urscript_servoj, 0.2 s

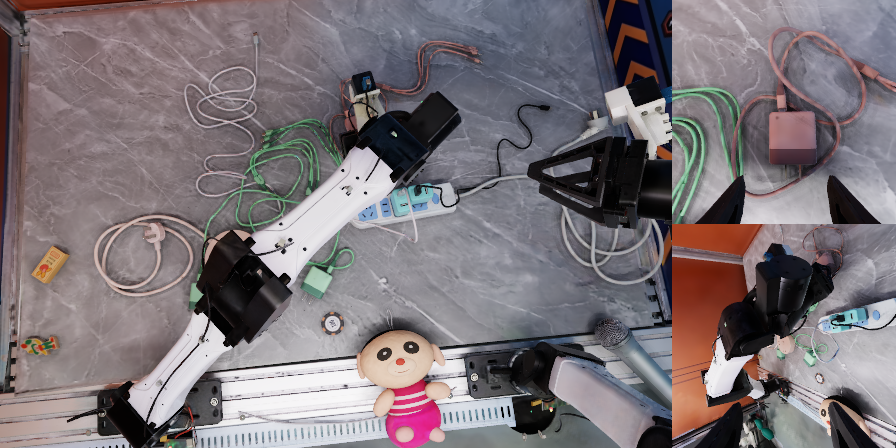R joints -20 79 85 -91 -55 1, 254 -246 302, 33 75 -57, -13 -56 -82, 60. L joints -51 151 139 -64 -30 -59, 418 -72 54, 53 15 -83, 22 -97 -4, 59. Camera 139 5 768, 18 -2 -98, -9 -100 0
servoj([-0.3410, 1.3792, 1.4818, -1.5864, -0.9679, 0.0241]) # right
rq_move(92) # right
servoj([-0.8875, 2.6286, 2.4331, -1.1220, -0.5222, -1.0236]) # left
rq_move(96) # left

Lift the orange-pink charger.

servoj([-0.8838, 2.6226, 2.4295, -1.1125, -0.5217, -1.0200]) # left
rq_move(93) # left
